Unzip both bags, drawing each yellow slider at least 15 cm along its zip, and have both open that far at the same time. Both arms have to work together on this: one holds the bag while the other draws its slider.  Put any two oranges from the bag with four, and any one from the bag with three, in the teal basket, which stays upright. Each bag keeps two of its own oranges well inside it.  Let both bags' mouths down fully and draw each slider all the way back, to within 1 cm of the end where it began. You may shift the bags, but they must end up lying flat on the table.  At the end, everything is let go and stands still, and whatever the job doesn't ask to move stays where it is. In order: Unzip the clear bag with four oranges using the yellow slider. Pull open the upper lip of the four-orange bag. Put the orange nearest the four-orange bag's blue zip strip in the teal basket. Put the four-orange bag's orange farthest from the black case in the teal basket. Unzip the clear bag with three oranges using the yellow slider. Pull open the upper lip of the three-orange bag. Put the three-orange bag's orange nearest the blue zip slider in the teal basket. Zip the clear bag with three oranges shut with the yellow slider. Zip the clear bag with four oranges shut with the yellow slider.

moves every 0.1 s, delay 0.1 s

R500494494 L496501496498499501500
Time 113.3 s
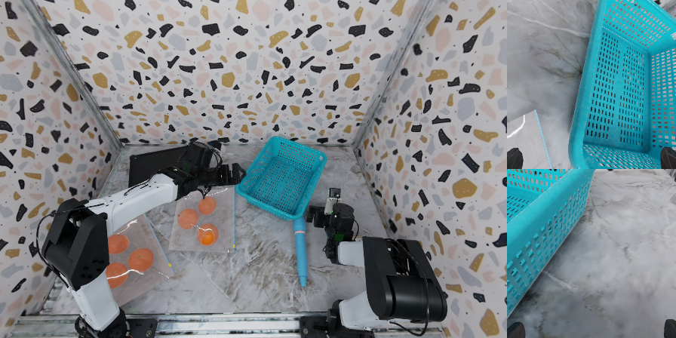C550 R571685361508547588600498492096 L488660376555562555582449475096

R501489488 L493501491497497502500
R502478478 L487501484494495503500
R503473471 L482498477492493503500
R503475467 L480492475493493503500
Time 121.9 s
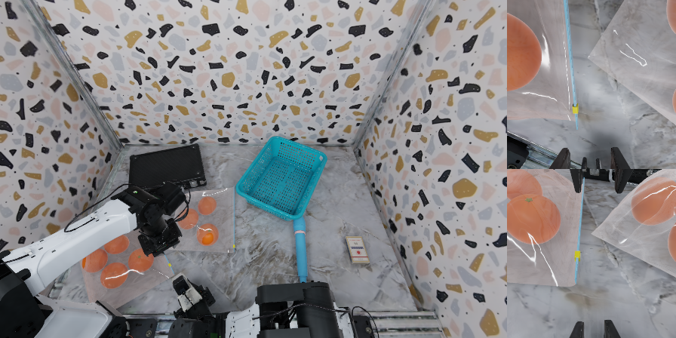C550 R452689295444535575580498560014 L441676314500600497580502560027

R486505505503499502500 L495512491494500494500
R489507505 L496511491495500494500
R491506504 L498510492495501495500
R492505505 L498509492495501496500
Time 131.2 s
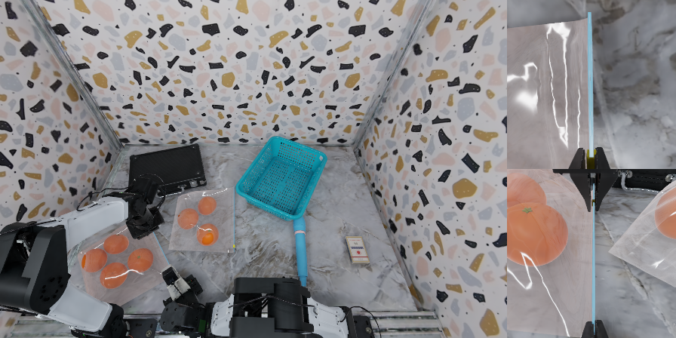C550 R442694302442532575579499561001 L415694340485597518580501560005

L497500500
L498500497
L499500496
L500500496
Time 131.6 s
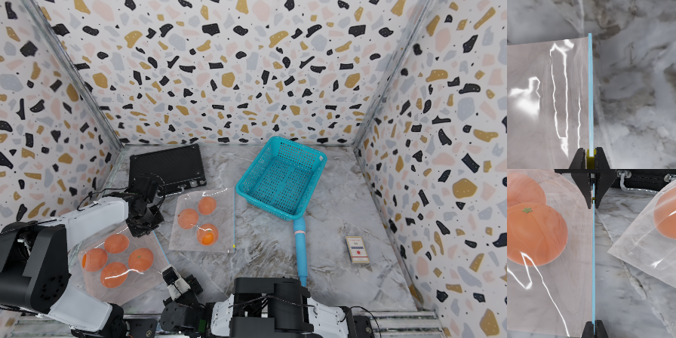C550 R442694303443532575579499561001 L414694341484597520580501560005

L500500496
L500500496
L500500496
L500500496
L500500496
L500500496
L500500496
L500500496
L500500497
L500500498
L500500498
L500500498
L500500498500499500515
L500500498500500500515
L501500499500500499509
L503499501
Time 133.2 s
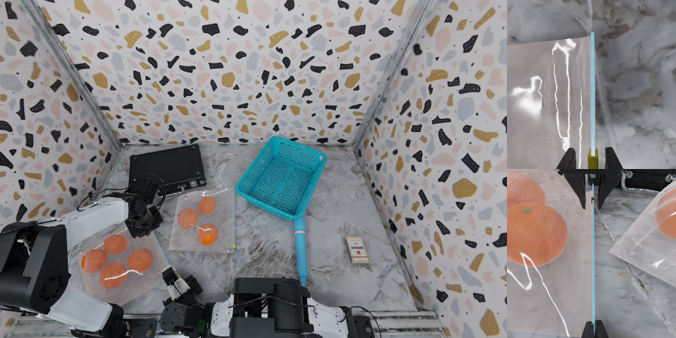C550 R442694302442532575579499561001 L413695340483597519579502561019

L503499501
L503499501
L503495500
L504491499
L508489495503501501500
L511489492505501502500
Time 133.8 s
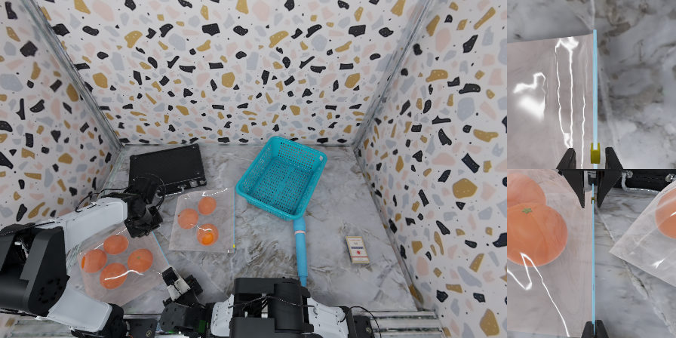C550 R442694302442532575579499561001 L413693339483597519579502561019

L512492491506501503500
L510498494505500502500
L507503499505499502500
L506506503504499501500
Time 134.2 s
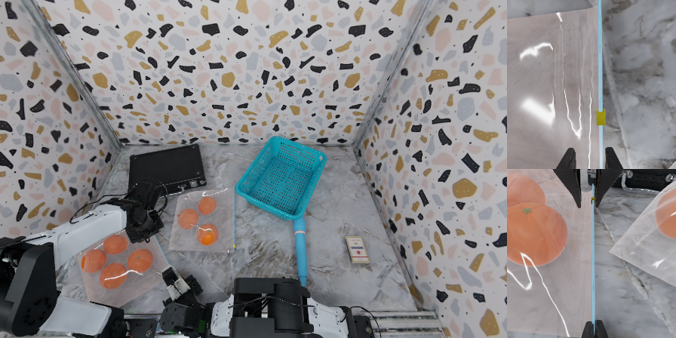C550 R442694302442532575579499561001 L416692334480595522579503561019

L506507503504500501500
L504507503503500501500
L503508503
L502506503
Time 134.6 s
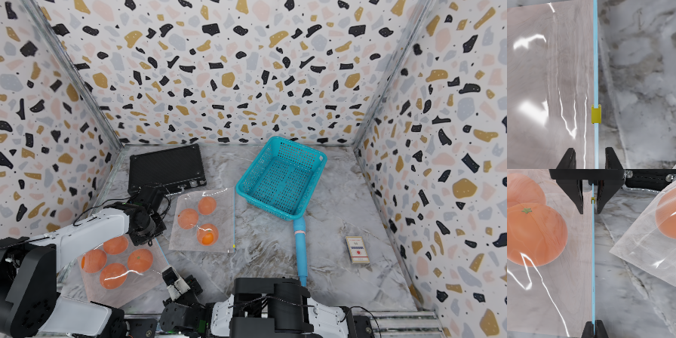C550 R442694302442532575579499561001 L417693334480595524579502561019

L502504503
L501503502501500501495
L501503502501500501495
L502503502501500501493
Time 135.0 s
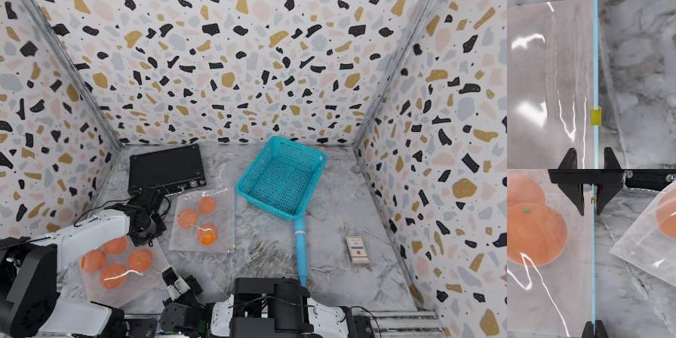C550 R442694302442532575579499561001 L417694334479595524579502561015

L503502503501500501494
L503502504501501500495
L502502504501501500495
L501502503500500500495
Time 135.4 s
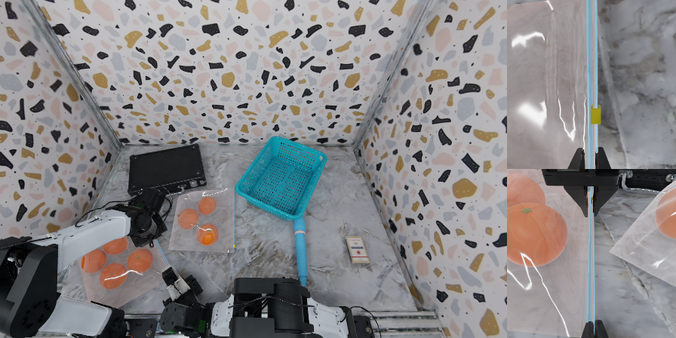C550 R442694302442532575579499561001 L417694334479594525579501561004

hold
hold
hold
hold
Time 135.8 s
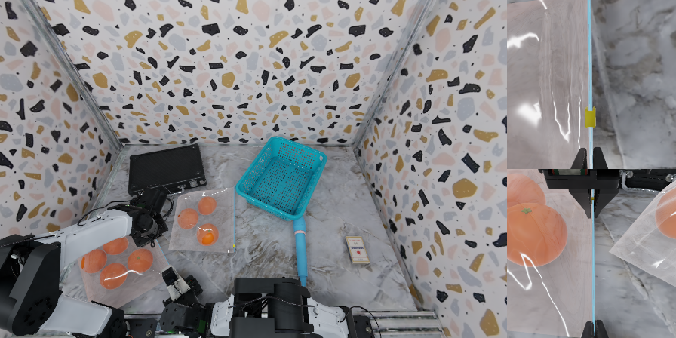C550 R442694302442532575579499561001 L417695335478594525579502561003

L500499501500500500506
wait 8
R501501500500500500514
R501500500500500500512
R500499500500500500508
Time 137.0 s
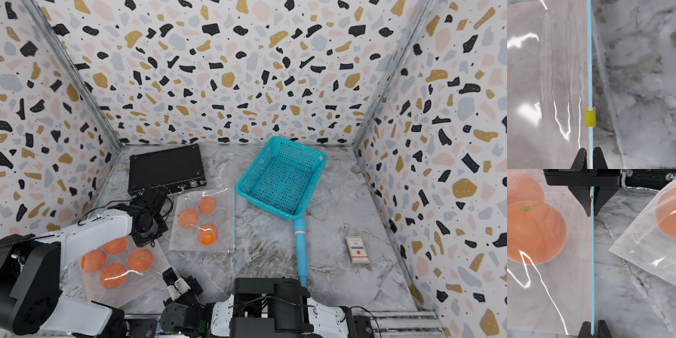C550 R444697302443534575579496561013 L417695335478594525579502561003

R495492500501500504500
R494491500501500505500
R494491500501500505500
R497489497501500505500 L500496500501501498500
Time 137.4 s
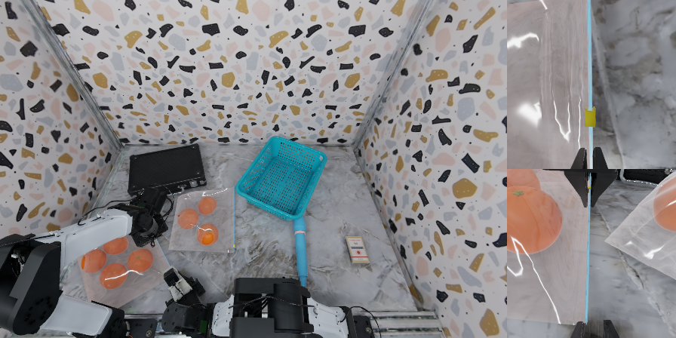C550 R444696302444534575579496561013 L417695335478594525579502561003

R500489494500500504500 L500493500502500497500
R505485488499498501500 L500484499505500493500
R510481482498496499500 L501474498508501489500
R508475478496491496500 L500465496511501485500
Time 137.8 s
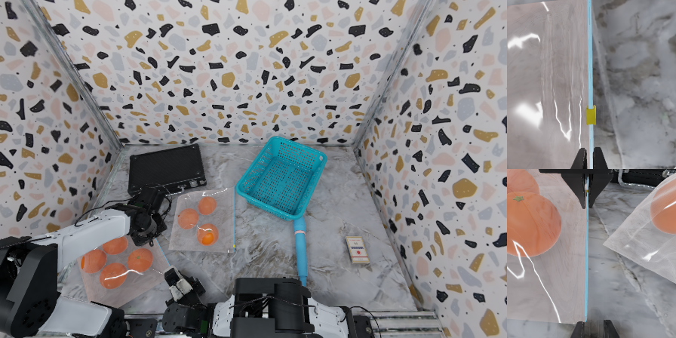C550 R445695301444534575579495561013 L417691335482594528578496562003

R501472475494487494500 L501462495512502483500
R495475474492482490536 L501463492512503482500
R494481473490479486536 L502464491512504481500
R493485472490477484519 L502465489512505480500
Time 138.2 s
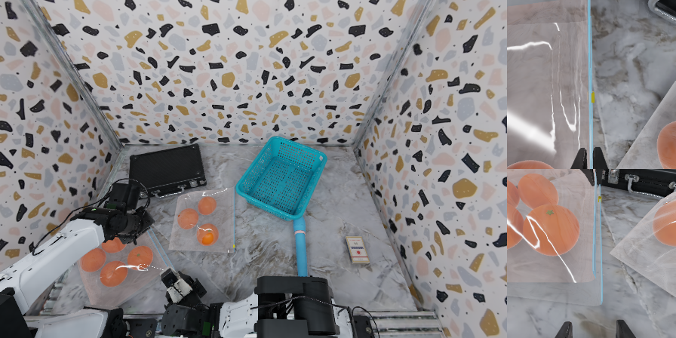C550 R446685296438541566571495570049 L414677335495590542574475562003

R491484473489477483500 L502465488512506479500
R489481486490478485500 L500466487513507479500
R488479501490479486500 L500465486514507479500
R489479517492482488500 L500467487514508481500
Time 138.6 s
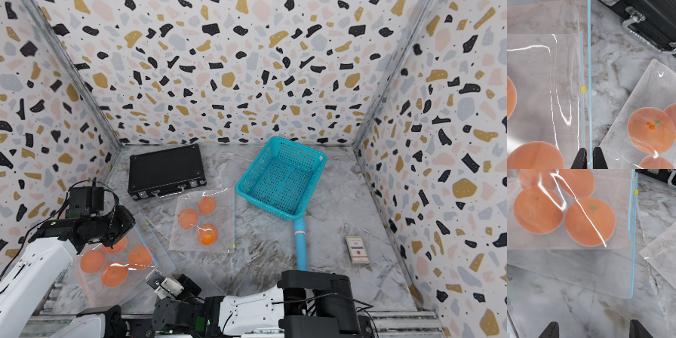C550 R442679293433555551557493582049 L409666331510584554565454560003

R489480523493484490500 L502470488513509483500
R489480521494485491500 L503473490512510484500
R486481520494485492540 L501473488512510485500
R484483521494484492540 L499472486513509485500
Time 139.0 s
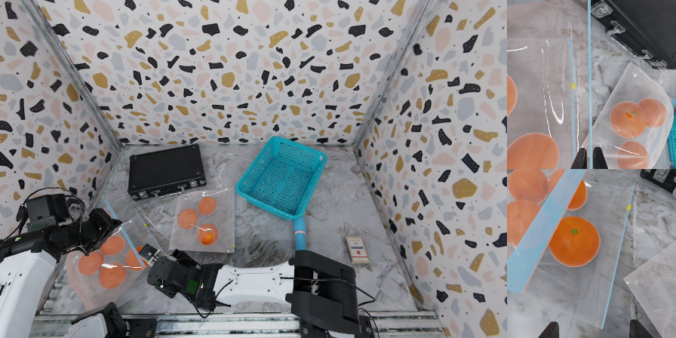C550 R438671305433562542549493587068 L403659328521576562558439555003

R487493516494485491527 L501475486513509486500
R488505507492484488507 L501475484513509486500
R488513497491482487500 L500477484513509486500
R488513491492483489500 L501480485511509487500
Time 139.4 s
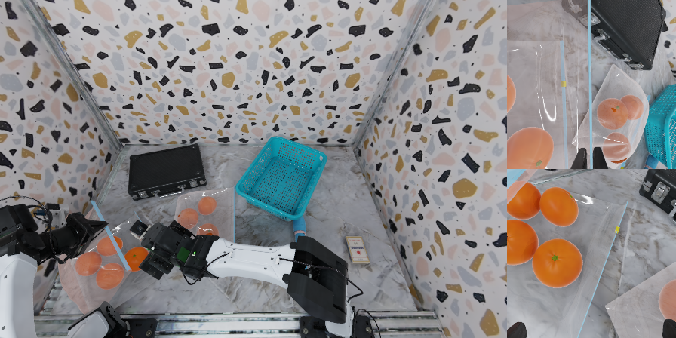C550 R433667314434567534540494591094 L397653323528566570551428548003

R491514487492484490500 L503483487510509488500
R493514484492486491500 L506485488509508490500
R492512484493487492500 L506487489508507490500
R493511485494489493500 L507489490507506492500
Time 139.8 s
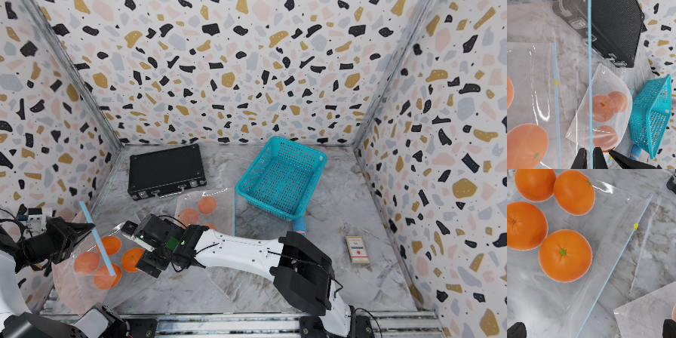C550 R430670312437574523529495595094 L393649320535559573547422541003

R495509487494490494500 L507490492507505492500
R496507488495492496500 L508491493506504493500
R496506488495492497500 L507491494505503493500
R495506489495493497500 L505491494505503493500
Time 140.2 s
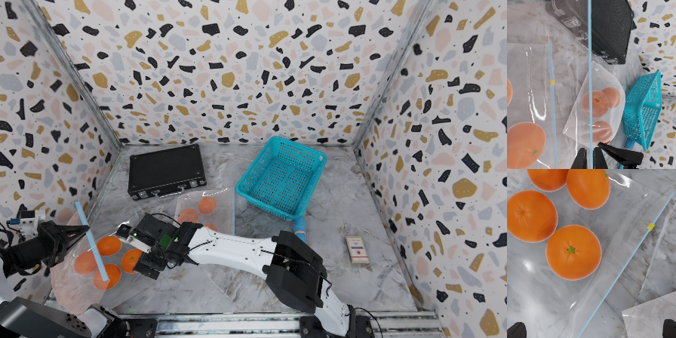C550 R429672311440578518524496597094 L392648318539555574545419537003

R493506489495492497500 L503491494504502493500
R495505490495494497500 L505493495504502494500
R497505491495495498500 L507494497503502495500
R499504491496496499500 L508495498502501496500
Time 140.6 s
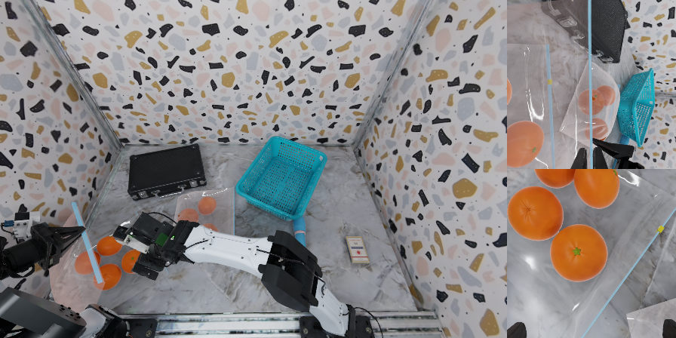C550 R428673310441579515521497598094 L391647317541552575543416534003

R498502492496496499500 L507496498502501496500
R498502493497496500500 L507496499502500496500
R498502493497496500500 L507496499502500496500
R498502494497497500500 L506496499501500496500
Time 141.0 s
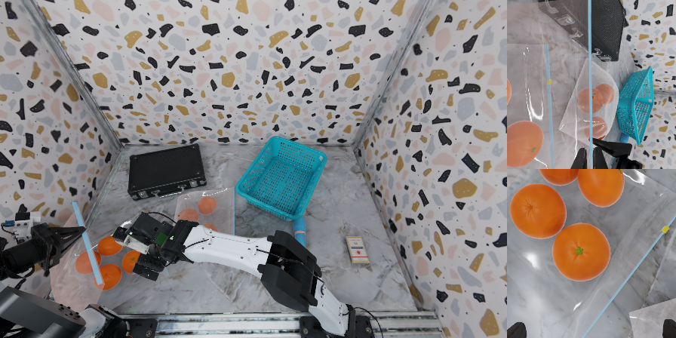C550 R428673309441580513519498598094 L391647317542551575543416533003

R498502496 L506497499501500496500
R499501498 L505497499501500497500
L503498500
L502499500
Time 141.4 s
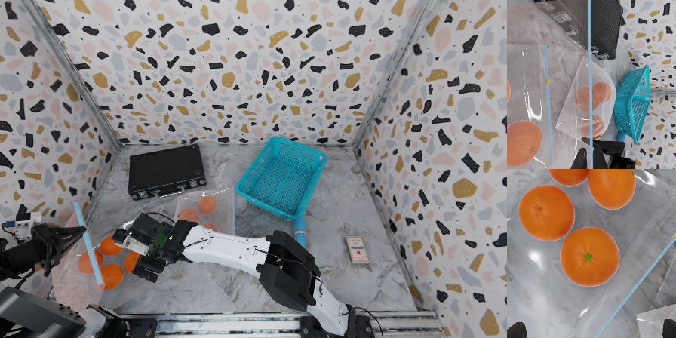C550 R428674308441580510517501598094 L392646316543550575542415533003

hold
R500498501
hold
hold
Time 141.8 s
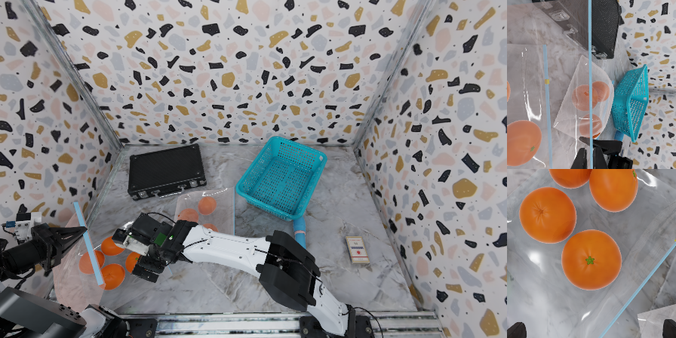C550 R428674308441580510517501598094 L393646316544549575540414532003

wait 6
R496503501
R492508501
R483520501
R475533501
R478533500
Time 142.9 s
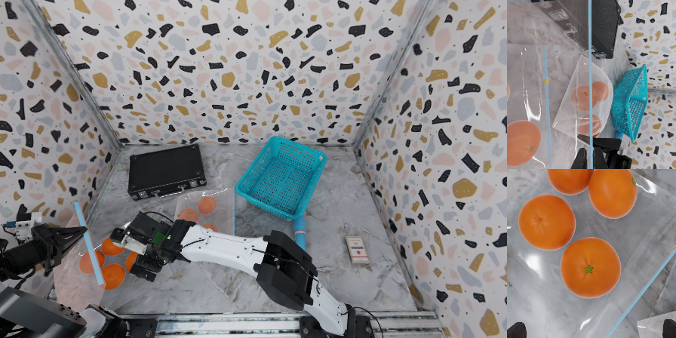C550 R424676309440580510517501598094 L393646316544549575540414532003

R480532499
R482524499
R478518499
R481517498
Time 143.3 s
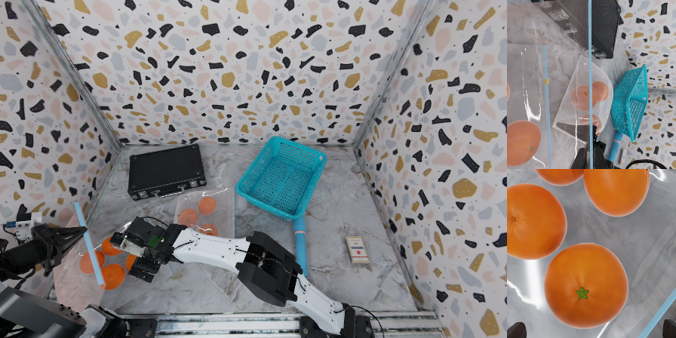C550 R419685311442581510517501598094 L393646316544549575540414532003

R485517497
R488517497
R489514497
R489513497
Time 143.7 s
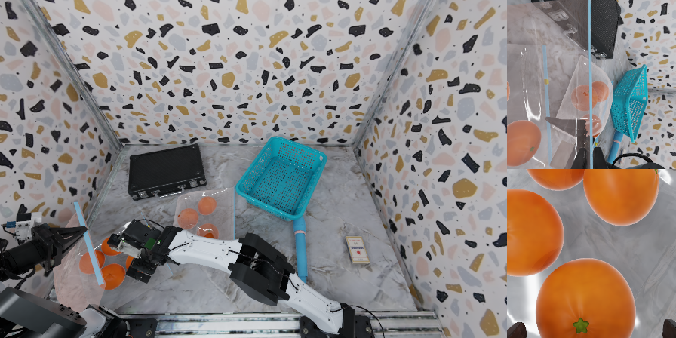C550 R416689311441580510517501599094 L393646316544549575541415532003

R490513496
R491511496
R492512496
R492512496
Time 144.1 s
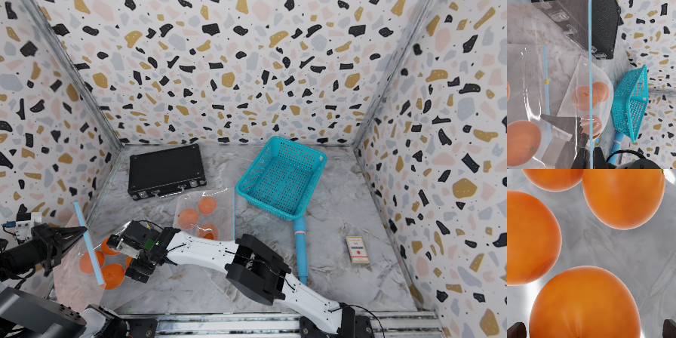C550 R415691312441580510517501599094 L393646316544549575541415532003

R493510496500501500495
R494509495500501500495
R495507495500501500492
R496507494500501500492
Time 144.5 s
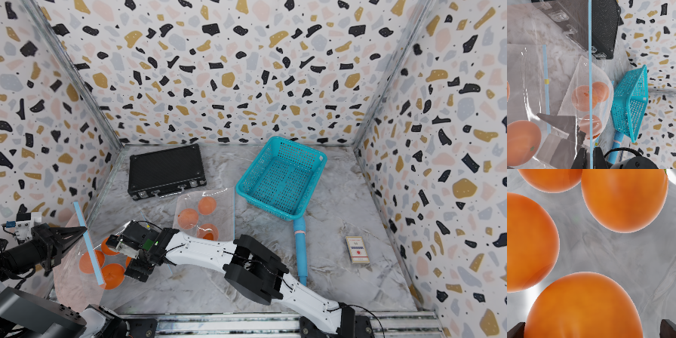C550 R414692312441580510517501599088 L393646316544549575541415532003

R497507495500501500492
R497508495500501500492
R498508496500501499492
R499507497500500499492
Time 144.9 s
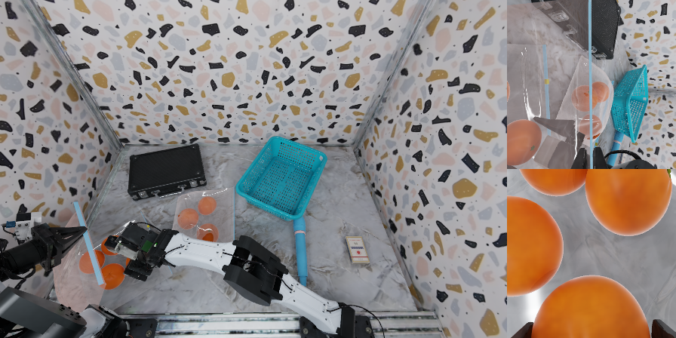C550 R413693311440580510517500598076 L393646316543549575541415532003

R500504499500500499492
R500500500500500500492
R500500500500500500492
R500500500500500500492
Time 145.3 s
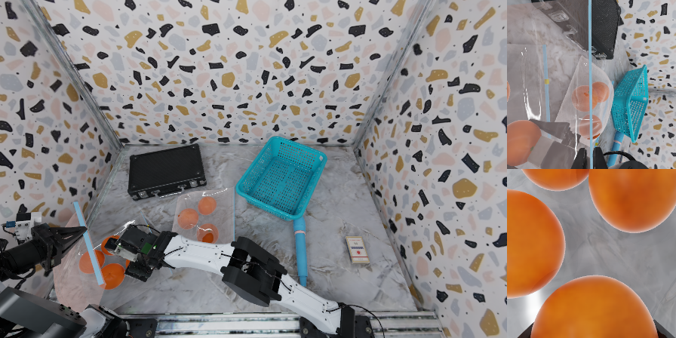C550 R413694311441580510518500598071 L393646316543549575541415532003

R500500500500500500495
R501500500500500500495
R500500500500500500506
hold
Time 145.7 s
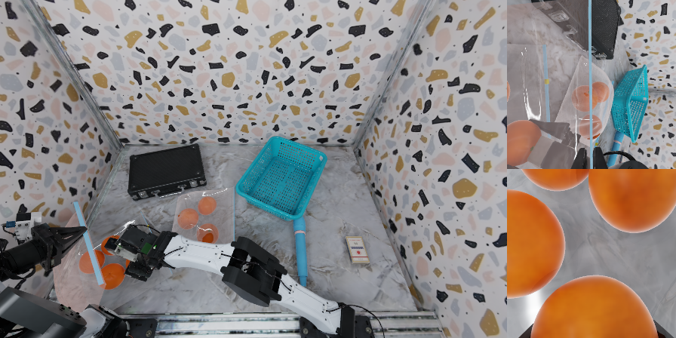C550 R413694311441580510518500598070 L393646316543549575541415532003

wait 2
R504494501
R508489501
R517473502
R525457502
R527437501500502500500
R524420503500504501500
R517432505501504502500
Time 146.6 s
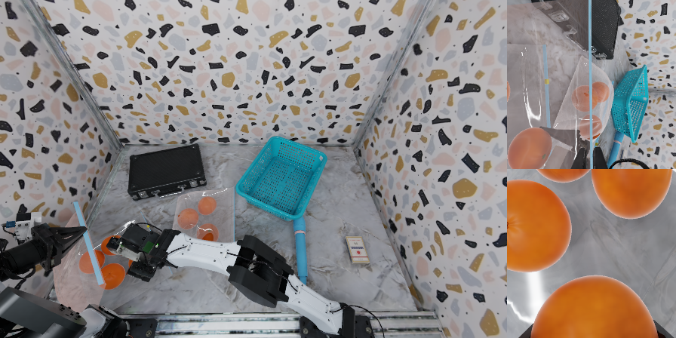C550 R418685309443581510518501598070 L393646316543549575541415532003

R523436510501506502500
R534443514500507501500
R544451519500508500500
R549456522500508500500
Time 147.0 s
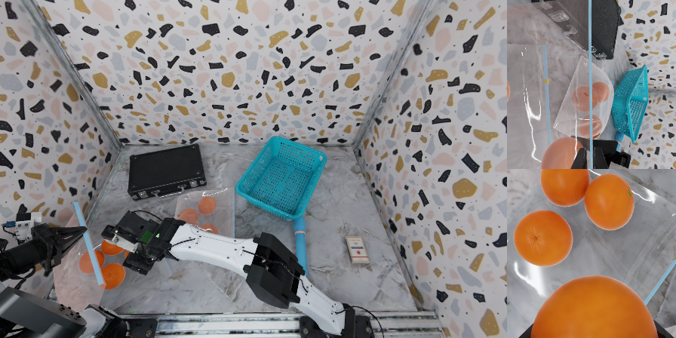C550 R424670312442581513523501597070 L393646316543549575541415532003

R550463522500508500500
R537474515500506500500
R536478513500505500500
R539478513500505501500
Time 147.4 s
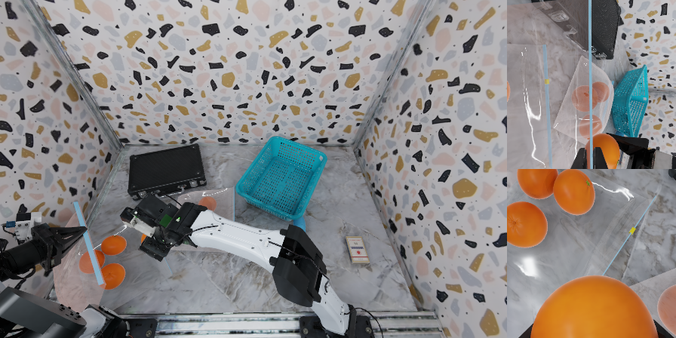C550 R435664318444581517530501595070 L393646316543549575541415532003

R546475516500506501500
R536471514501504502500
R534469515502504503500
R537473514501504502500
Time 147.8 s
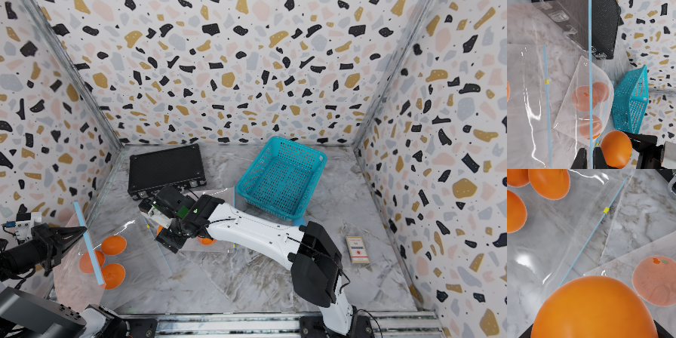C550 R445660323445581521536501593070 L393646316543549575541415532003

R545478515501504501500
R537479512501503501500
R535481513501503502500
R535485514500503502500
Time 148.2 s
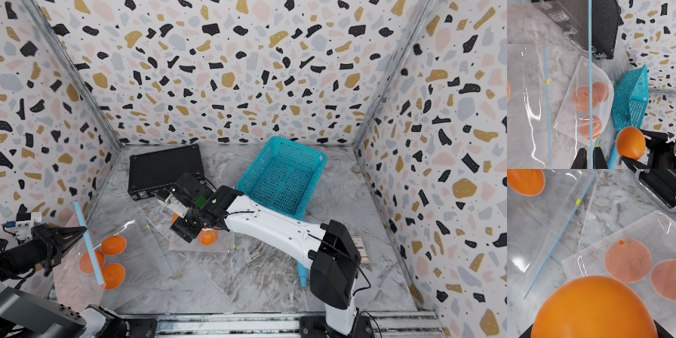C550 R455656329447581525543500590070 L393646316543549575541415532003

R541489518500504501500
R532488515500503502500
R531487515501503502500
R531489515501502502500
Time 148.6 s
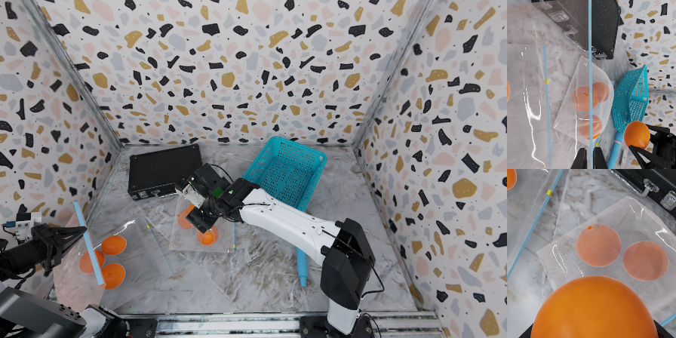C550 R465657336450582528549500587070 L393646316543549575541415532003

R537492520501504502500
R531490516501503502500
R529489516502503503500
R529489517502502503500
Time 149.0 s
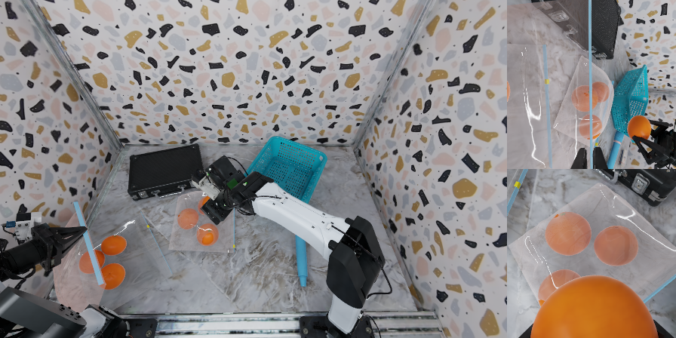C550 R475658343453583531555500583070 L393646316543549575541415532003

R535490521502504503500
R528489517502503503500
R528489516502503503500
R528489516502502504500
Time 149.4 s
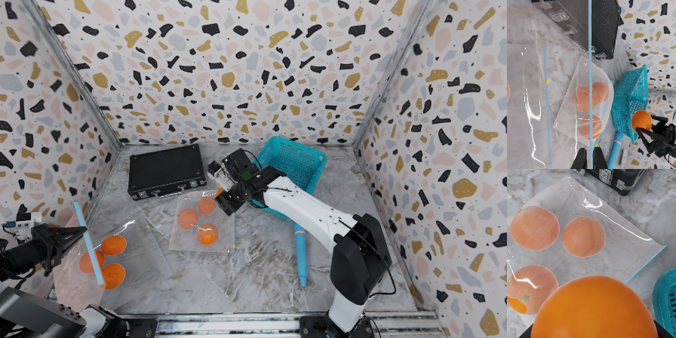C550 R484659351456583534561500579070 L393646316544549575541415532003

R534490520502503503500
R528489516503503503500
R526489515503502503500
R527491515502502503500
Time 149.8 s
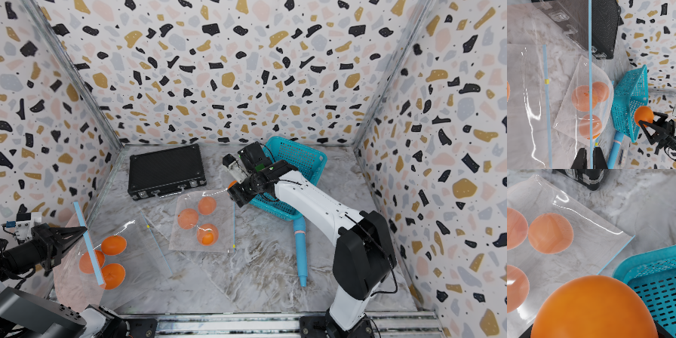C550 R493660358458583537567500575070 L393646316544549575541415532003

R532492520502503503500
R528492517502503502500
R526494516502503502500
R525496518501503502500
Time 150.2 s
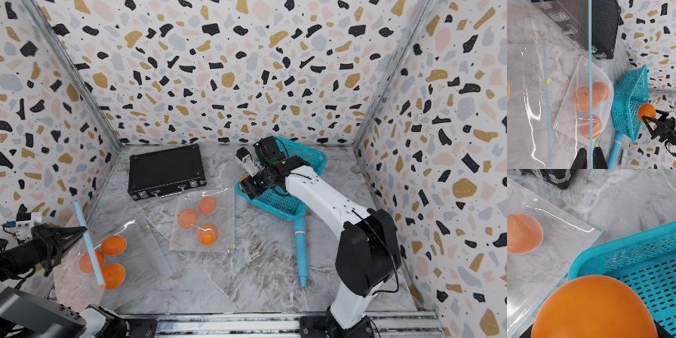C550 R503660365461583540572500570070 L393646316544549575541415532003

R529497523501504502500
R525497520501503502500
R524497520502502501500
R523496522502502502500
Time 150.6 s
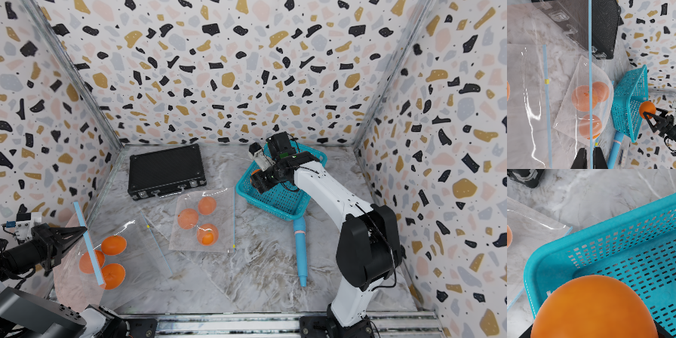C550 R512662372464583542577500564070 L393646316544549575541415532003

R528496527502504502500
R523496521502503502500
R518504520502502502500
R514511522502502502500
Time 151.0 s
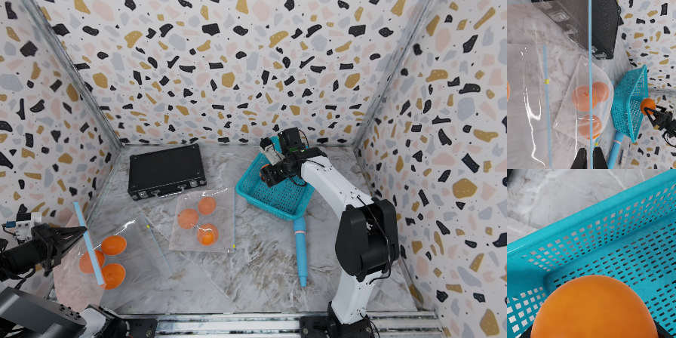C550 R521663379467583545581500559070 L393646316544549575541415532003

R514514525502502502500
R513521526502503502500
R508523526503503502500
R503525526504502502500
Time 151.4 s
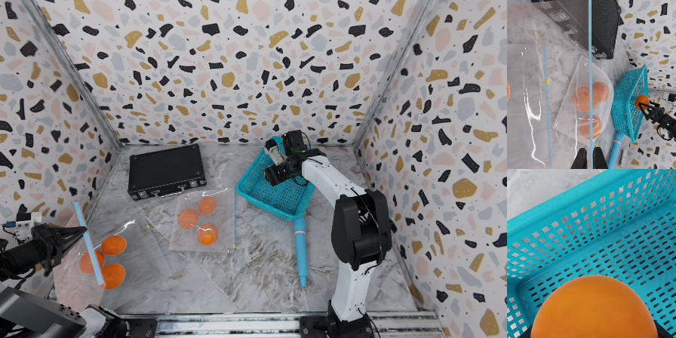C550 R525673386469584545583501555070 L393646316544549575541415532003

R502517520504502502500
R504518518503502501500
R506516516503503501500
R507519516503503501500
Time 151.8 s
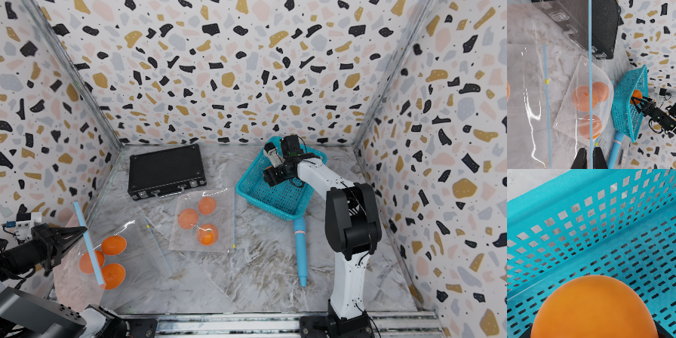C550 R524681391469583547584501555070 L393646316544549575541415532003

R507519513502503501500
R506516509502503501500
R506514505
R506513503
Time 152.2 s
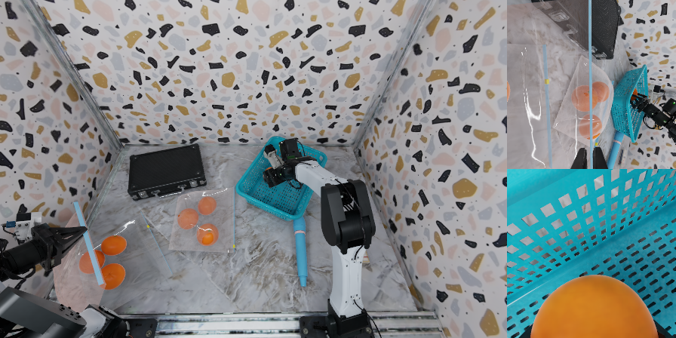C550 R524687395470582549585500553070 L393646316544549575541415532003

R506512502
R506512501
R506509500
R506510499
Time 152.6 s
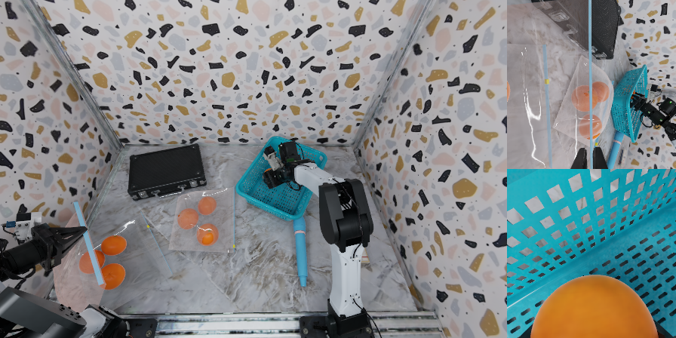C550 R524690395470582549585500553070 L393646316544549575541415532003

R506510499
R507510498
R507508498499501500514
R506506498499501500514
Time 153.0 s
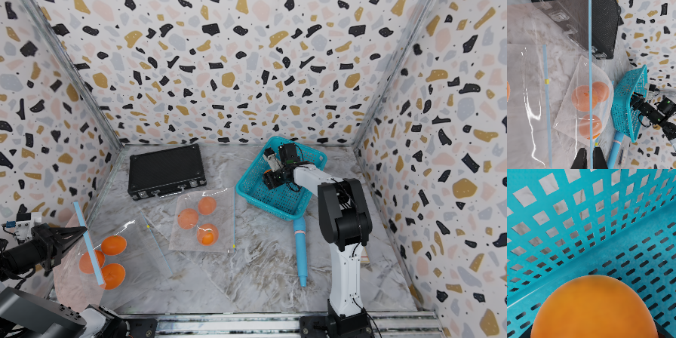C550 R524691395470581549585500553075 L393646316544549575541415532003

R506504498499501500509
R506504498
R506504497
R506504497
